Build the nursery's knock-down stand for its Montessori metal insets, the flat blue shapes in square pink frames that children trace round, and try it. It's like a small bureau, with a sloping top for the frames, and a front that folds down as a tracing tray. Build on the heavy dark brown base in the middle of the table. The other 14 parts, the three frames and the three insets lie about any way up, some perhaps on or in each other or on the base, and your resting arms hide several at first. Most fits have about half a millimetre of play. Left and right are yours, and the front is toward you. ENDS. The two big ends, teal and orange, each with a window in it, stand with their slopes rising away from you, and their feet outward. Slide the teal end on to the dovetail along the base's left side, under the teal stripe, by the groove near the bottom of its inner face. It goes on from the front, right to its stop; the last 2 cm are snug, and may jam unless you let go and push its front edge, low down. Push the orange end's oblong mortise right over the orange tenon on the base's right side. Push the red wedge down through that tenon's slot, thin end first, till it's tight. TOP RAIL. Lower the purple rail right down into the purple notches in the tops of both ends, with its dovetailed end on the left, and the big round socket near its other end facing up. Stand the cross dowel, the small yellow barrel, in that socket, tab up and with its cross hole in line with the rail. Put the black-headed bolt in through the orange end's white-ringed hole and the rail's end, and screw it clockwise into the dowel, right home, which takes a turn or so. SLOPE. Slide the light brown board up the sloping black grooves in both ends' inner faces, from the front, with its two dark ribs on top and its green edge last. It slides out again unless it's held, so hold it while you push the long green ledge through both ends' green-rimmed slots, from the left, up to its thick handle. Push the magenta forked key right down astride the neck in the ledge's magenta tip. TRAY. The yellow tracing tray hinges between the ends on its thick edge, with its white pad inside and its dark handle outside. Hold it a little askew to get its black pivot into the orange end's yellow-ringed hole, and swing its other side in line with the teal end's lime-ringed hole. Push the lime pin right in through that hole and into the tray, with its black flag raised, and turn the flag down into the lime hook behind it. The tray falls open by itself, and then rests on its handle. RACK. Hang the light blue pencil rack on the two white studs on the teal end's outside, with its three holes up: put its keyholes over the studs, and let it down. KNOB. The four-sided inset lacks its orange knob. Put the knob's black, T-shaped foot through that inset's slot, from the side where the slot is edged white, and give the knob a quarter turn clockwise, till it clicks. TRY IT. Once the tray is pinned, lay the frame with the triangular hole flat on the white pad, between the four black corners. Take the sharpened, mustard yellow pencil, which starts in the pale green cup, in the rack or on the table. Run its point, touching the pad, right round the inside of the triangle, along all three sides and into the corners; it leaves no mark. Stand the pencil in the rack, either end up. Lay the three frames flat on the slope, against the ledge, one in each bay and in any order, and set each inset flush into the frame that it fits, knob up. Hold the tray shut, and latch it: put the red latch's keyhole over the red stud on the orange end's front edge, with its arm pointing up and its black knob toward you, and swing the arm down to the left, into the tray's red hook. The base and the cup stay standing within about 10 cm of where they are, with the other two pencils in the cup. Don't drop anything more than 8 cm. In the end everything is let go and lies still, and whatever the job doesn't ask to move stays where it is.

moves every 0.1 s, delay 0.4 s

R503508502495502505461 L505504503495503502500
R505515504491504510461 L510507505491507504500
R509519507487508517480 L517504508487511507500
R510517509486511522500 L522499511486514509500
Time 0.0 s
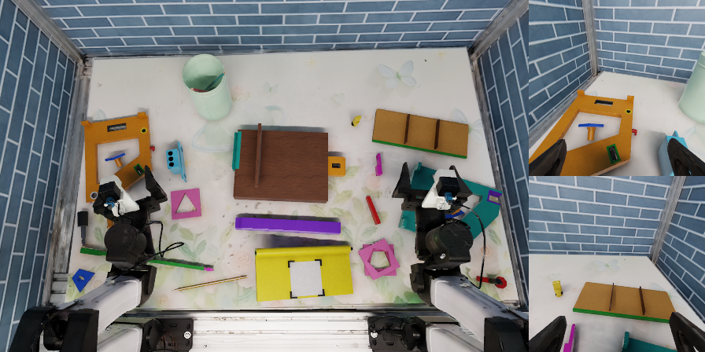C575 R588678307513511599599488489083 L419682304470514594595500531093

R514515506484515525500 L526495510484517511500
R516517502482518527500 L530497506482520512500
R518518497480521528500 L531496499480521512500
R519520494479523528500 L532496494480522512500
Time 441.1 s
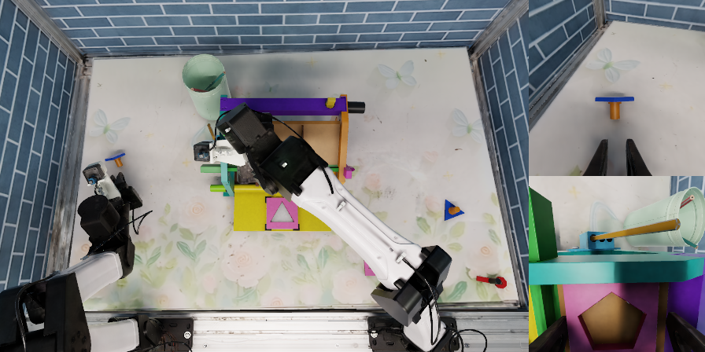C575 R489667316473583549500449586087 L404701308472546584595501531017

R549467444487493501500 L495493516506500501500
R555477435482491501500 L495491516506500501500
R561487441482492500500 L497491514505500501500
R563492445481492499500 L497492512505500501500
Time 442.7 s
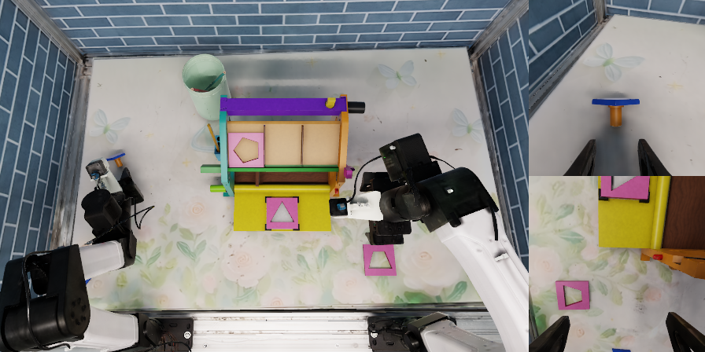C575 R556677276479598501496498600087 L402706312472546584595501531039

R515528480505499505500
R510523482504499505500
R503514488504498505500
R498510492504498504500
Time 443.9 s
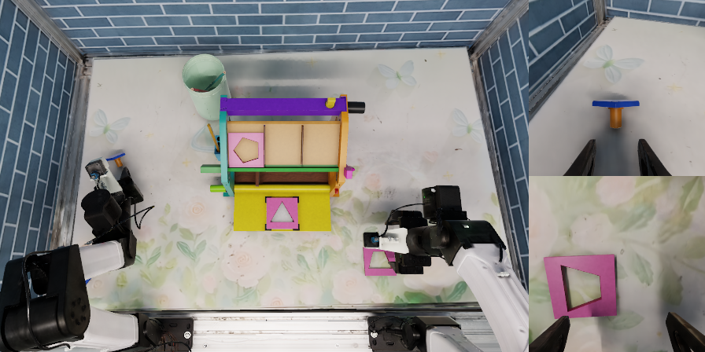C575 R573704264477597503501498600087 L402706312472546584595501531039

R493496491499499503500
R494496492499499503500
R495496494
R497498495
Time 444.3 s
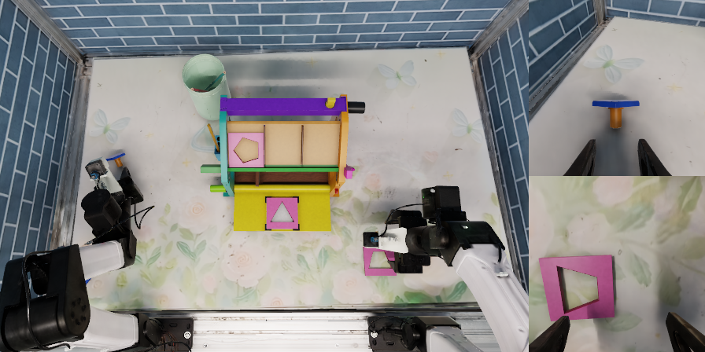C575 R573705264476597503501497600087 L402706312472546584595501531039

R499499496
hold
hold
hold
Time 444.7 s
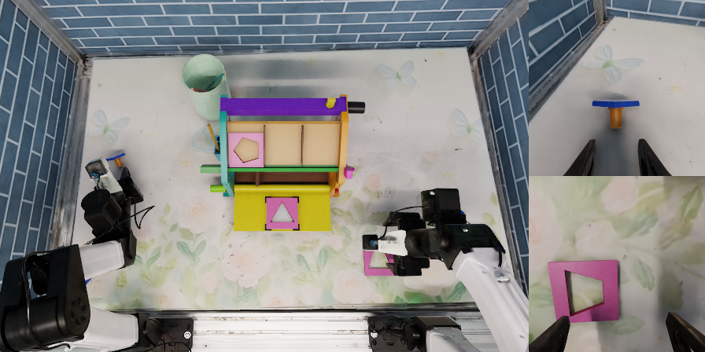C575 R571704263474597503500497600087 L402706312472546584595501531039

hold
hold
R500503502500500500460 L499503505
R499507502500500499460 L497505510501501500500
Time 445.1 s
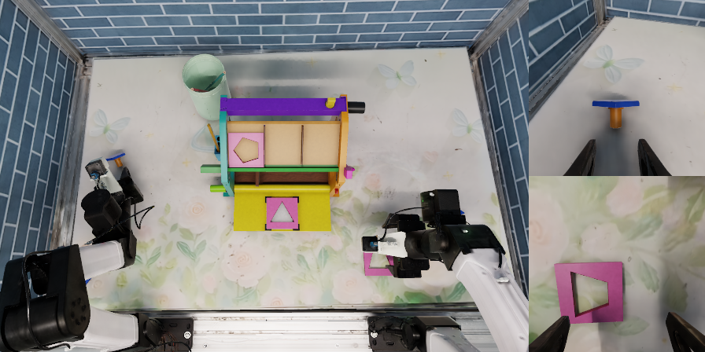C575 R571704262474596502500498600087 L402706312472546584595501531039

R498510502500500499475 L495508513
R498513502499500499495 L494511512
R498514503 L495511511
R498513504 L496511511
R498513504 L497510509
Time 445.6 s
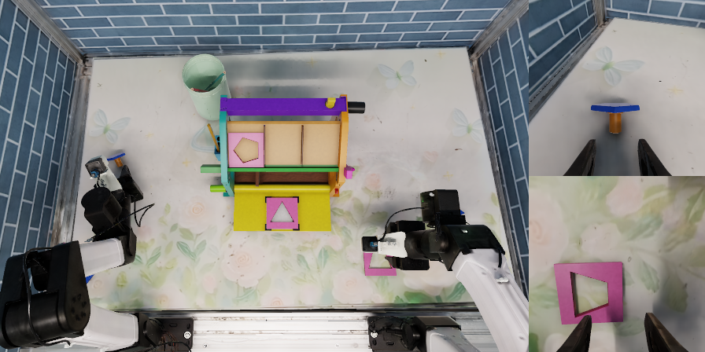C575 R571704262474596502499498600046 L401707314472546584595500531039

R499513504 L498509507
R499514504 L498506504
R499514504 L499505503
R499512504500500499500 L499503502
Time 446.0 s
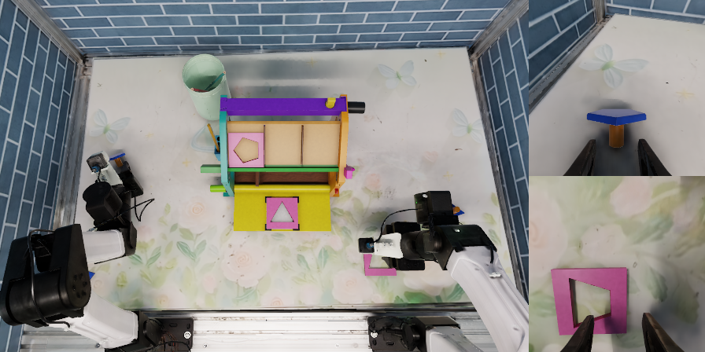C575 R570708262474596500499500600043 L400711318472546584595500532039

R499510504 L500503501
R500507503 L500503500
R500506502 L500503499
R500505502 L500504499
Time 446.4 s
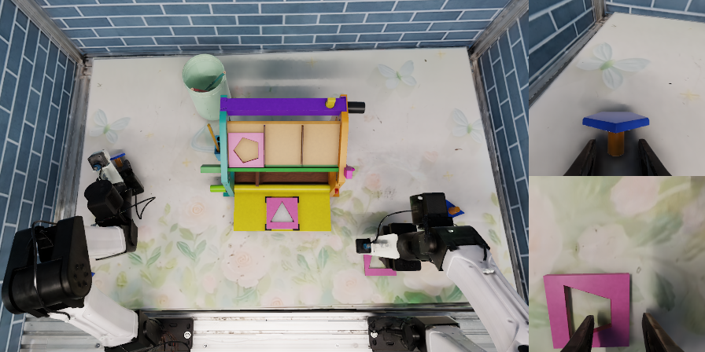C575 R569711261474596500499500600043 L400712319472545585595500532039

R500504502 L500504499
R501504502 L500504499
R501504501 L500502499
R501503501
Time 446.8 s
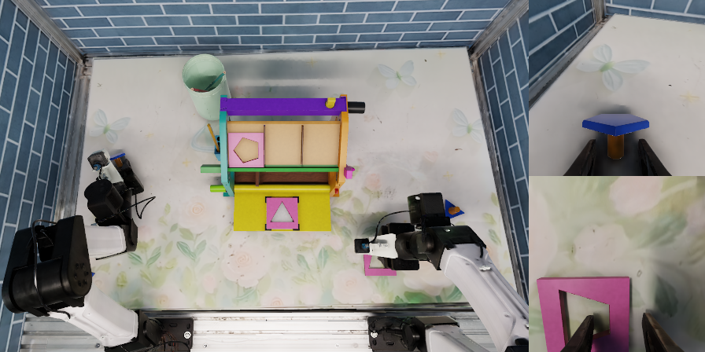C575 R569712262474596500498500600043 L400712319472545585595500531039

R501502501
hold
hold
hold
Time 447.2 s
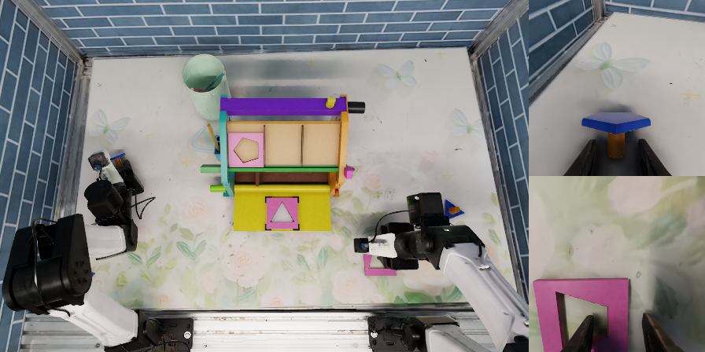C575 R569713262474596500499500600043 L400712319472545585595500531039

hold
R501500500499500500460 L500501499499500499461
R501500500499500500460 L500501500499500499461
R500499500500500500479 L500500500499500499483
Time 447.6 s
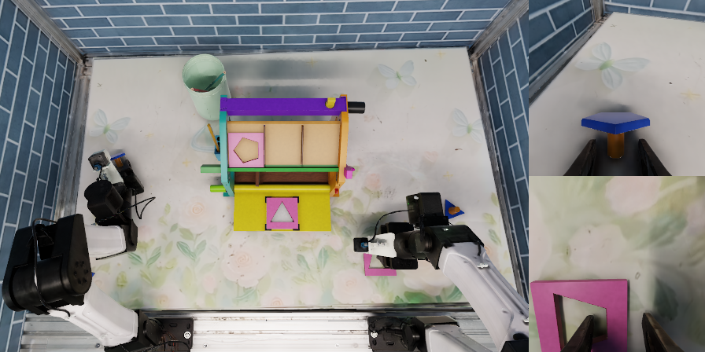C575 R569713262474597500499500600043 L400712319473545585595500531039

R500499500500500500483 L500501500499500500487
R500499500500500500483 L500500500499500500487
R500499500500500500483 L500501500499500500487
L500501500
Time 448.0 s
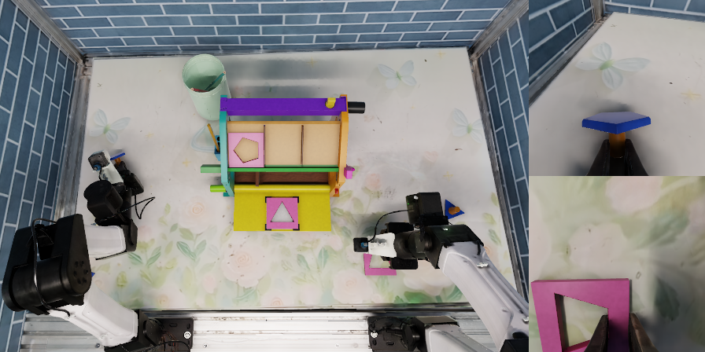C575 R569713262474597500499500600017 L399712319473545585595500531014

hold
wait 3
R500485500500501500490 L500493498499499498490
R500471499499502500490 L499485498498498496490
R494455508501505499490 L504474496499495491490
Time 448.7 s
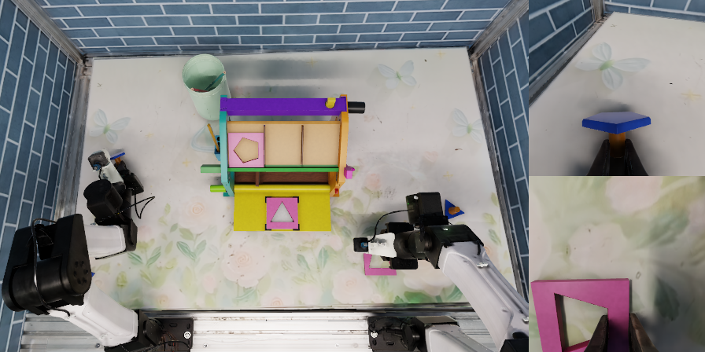C575 R569713262474597500499500600017 L399712319473545585595500531014

R487446515503508497490 L508464497501492488490
R477444518504509497490 L511459493502488481490
R471445517504510498490 L513461488502485476490
R469447520506509496490 L514467482500483470490
R469448525509508494490 L514474479498482466490
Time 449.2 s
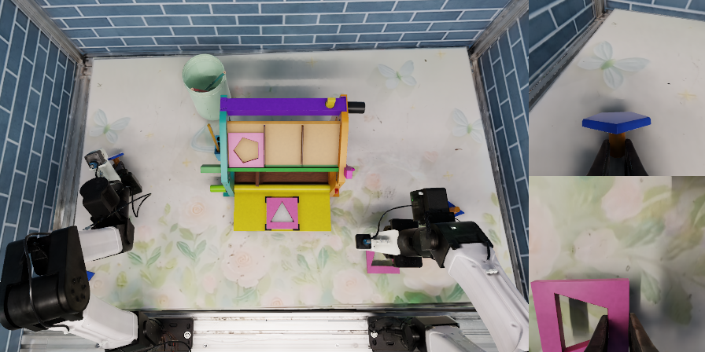C575 R566700267476597504501496600017 L400704318473549583594494534014

R469447530513506492490 L512485482494480461490
R469448534516505491490 L512492485492480458490
R466450538518504493490 L510502491488480455490
R463452541518503496490 L510507492486481454490
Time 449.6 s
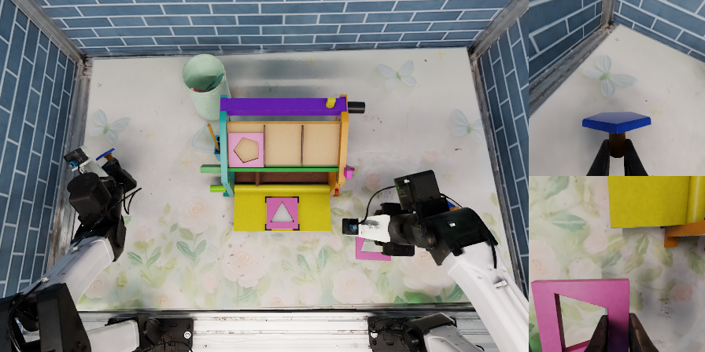C575 R555682274479597513503487599017 L404691313475554580583469547014

R459457544517503499490 L506511495484480455490
R455461547516502502490 L506517496482480455490
R450466549515501504490 L508520495481479455490
R447470550515500506490 L509518494480478455490
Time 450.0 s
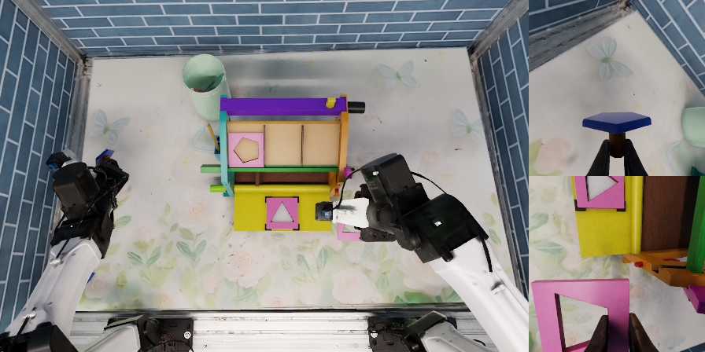C575 R541666284485595529501471596017 L405688312486569571555446564014

R447476548514499507490 L511514495480478456490
R447479547513499508490 L511512496480478457490
R453482542512499508490 L513512497478478458490
R458484537512499508490 L514513497477478458490
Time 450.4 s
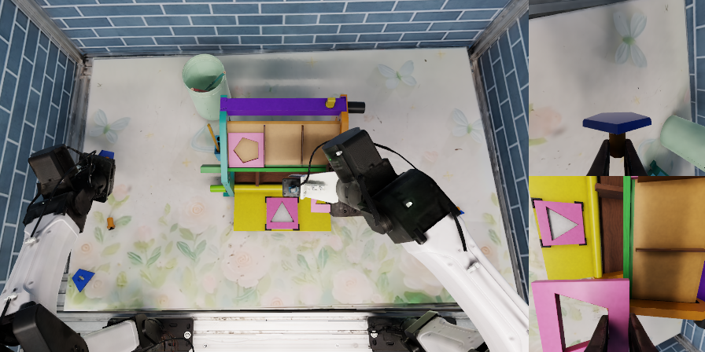C575 R526657298482590539499460592017 L405692313504583556516444581014

R469490529510500507490 L514514498477479461490
R477493525509500507490 L514515498478480463490
R485496523508501506490 L513514498480483468490
R489498521507501505490 L511512499483486473490
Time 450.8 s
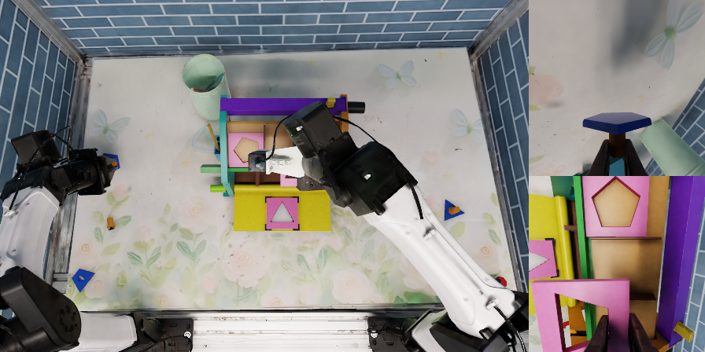C575 R514655307478587544499455589017 L405694315523586545483458589014

R491500519506501505490 L509510499487489480490
R493502517505501504490 L508510498490491484490
R493502515504501503490 L507511498493494489490
R494501514504501503490 L505512498495496492490
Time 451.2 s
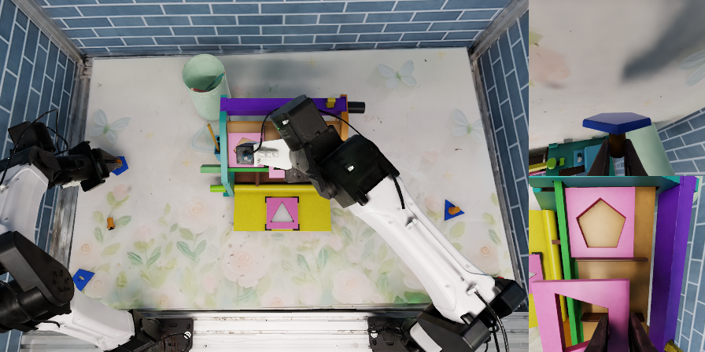C575 R510656310476585546499452588018 L406698316541584536459482589013

R494500513504501503490 L504512498496498494490
R495497513505501503490 L504512498497498495490
R495497513505501503490 L503511498497498496490
R495497513505501504490 L503509498497498496490
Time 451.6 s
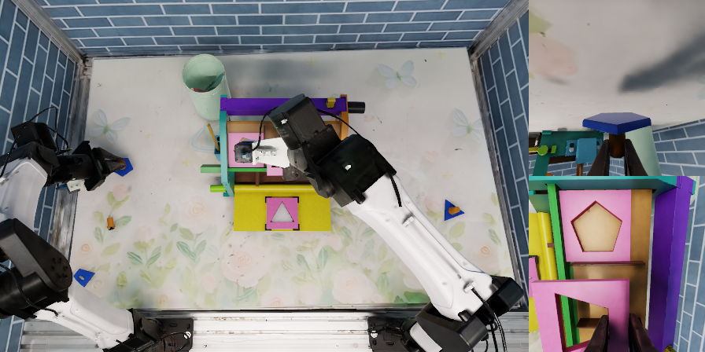C575 R509657311476585546499452588018 L407701316547582533453491588013

R495497511504500503490 L504509497497498496490
R496499508503500502490 L504509497497498496490
R497498504 L504509496497498496490
R498499502 L504509496496498496490
